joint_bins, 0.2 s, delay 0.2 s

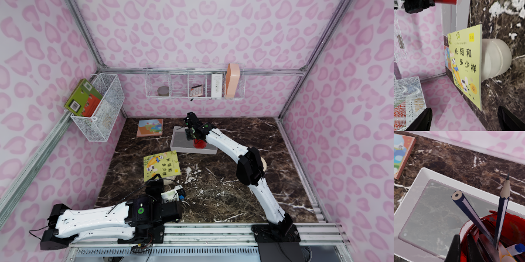R joints 42 141 133 -44 16 19, 498 77 125, 63 19 -75, 30 -96 1, 8. L joints -80 45 38 -73 -61 10, 165 219 182, 87 6 -48, -48 -7 -88, 78. Camera -115 58 880, 64 -1 -77, -1 -100 0

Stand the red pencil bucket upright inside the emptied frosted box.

128 127 120 135 128 128 0 128 128 128 128 128 128 216
